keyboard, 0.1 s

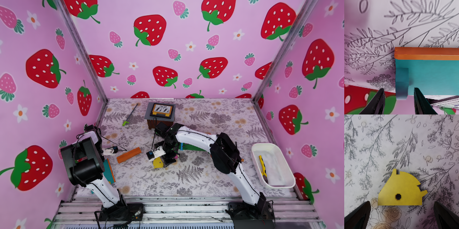R -67 842 373, -38 90 -22, -51 -1 86, 92. L -436 857 359, -30 94 -17, 49 1 -87, 41. Camera 885, -1 77 64, 100 1 0

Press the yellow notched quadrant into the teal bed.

L> x1
